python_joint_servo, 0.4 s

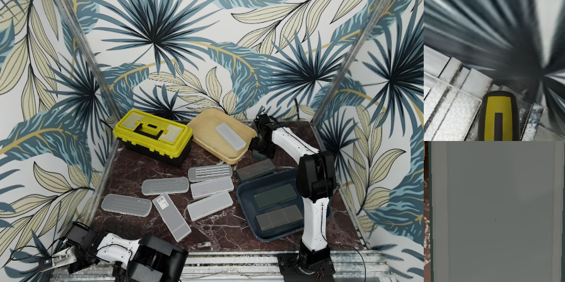R joints 15 123 104 -56 5 38, 463 -193 71, 25 -1 -97, -40 -91 -9, 77. L joints 72 47 11 -8 -23 -40, 14 550 55, -16 75 -64, 89 39 24, 60. Camera -112 54 883, 63 -1 -78, -1 -100 1
right.servo_j([0.259, 2.155, 1.810, -0.978, 0.086, 0.671])
right.gripper.move(0.077)
left.servo_j([1.249, 0.814, 0.194, -0.147, -0.398, -0.694])
left.gripper.move(0.060)

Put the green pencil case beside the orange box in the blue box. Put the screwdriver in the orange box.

right.servo_j([0.265, 2.166, 1.777, -0.907, 0.107, 0.672])
left.servo_j([1.243, 0.943, 0.130, 0.083, -0.392, -0.680])
left.gripper.move(0.059)
